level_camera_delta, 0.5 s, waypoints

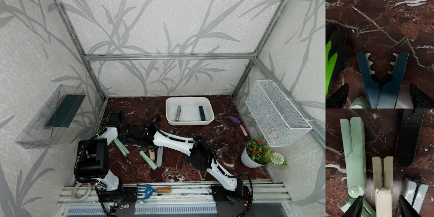R -85 818 380, -6 95 31, 99 2 13, 50. L -296 826 489, -18 86 49, 96 3 29, 90. Camera 882, -1 77 64, 100 1 0

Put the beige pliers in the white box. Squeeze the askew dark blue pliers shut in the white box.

R505500502502502498501 L500490510506500499501
